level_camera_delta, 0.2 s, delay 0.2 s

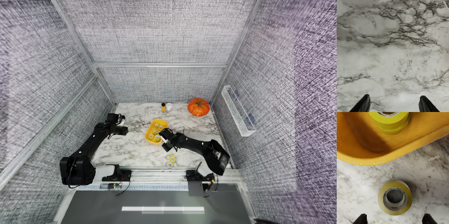R -4 816 331, -23 94 23, 72 0 70, 57. L -364 740 419, 6 91 40, 99 0 -14, 56. Camera 878, 0 76 65, 100 0 0

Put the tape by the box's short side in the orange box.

R495534505500500500512 L500500500500500500499
